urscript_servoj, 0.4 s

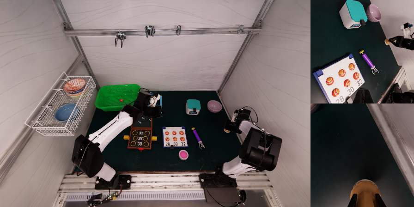R joints -29 90 50 -21 -2 -3, 319 -477 72, 44 -21 -87, -43 -90 0, 23. L joints -33 88 75 -28 27 -29, 321 6 258, 32 -76 -57, -42 -65 63, 0. Camera -129 57 874, 65 0 -76, -1 -100 -1
servoj([-0.5020, 1.5639, 0.8670, -0.3619, -0.0302, -0.0558]) # right
rq_move(193) # right
servoj([-0.5768, 1.5319, 1.3114, -0.4804, 0.4750, -0.5000]) # left
rq_move(255) # left

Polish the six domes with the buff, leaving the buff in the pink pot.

servoj([-0.4375, 1.3729, 0.7927, -0.4768, -0.1160, -0.2061]) # right
rq_move(255) # right
